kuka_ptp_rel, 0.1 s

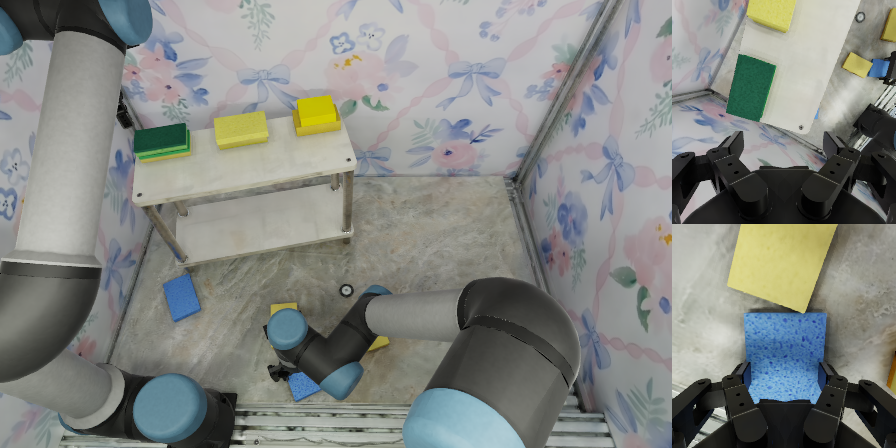R joints -127 -80 137 -147 -90 28, 126 86 13, 0 0 -100, 43 -90 0, 64. L joints -184 -90 63 -63 -90 54, 462 405 527, 0 0 -100, -85 -52 0, 85. Camera -147 -28 1034, 57 3 -82, 3 -100 -2

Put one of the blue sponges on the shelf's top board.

R: PTP_REL {A1 -0.13, A2 0.02, A3 0.21, A4 -0.42, A5 0.20, A6 -0.13}
R: GRIP(53.4)
L: GRIP(84.6)
